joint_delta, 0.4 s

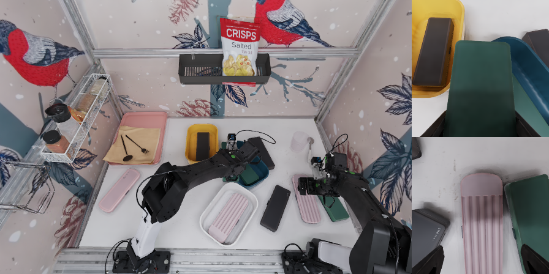R joints -14 71 44 -43 -3 -11, 254 -359 87, 33 -3 -95, -6 -100 1, 92. L joints -52 119 94 -37 -33 -43, 378 -28 121, 67 2 -75, 0 -100 -3, 68. Camera -120 63 881, 64 2 -77, 1 -100 -1

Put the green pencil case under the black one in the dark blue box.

R481496482498492469501 L468704831286447350493
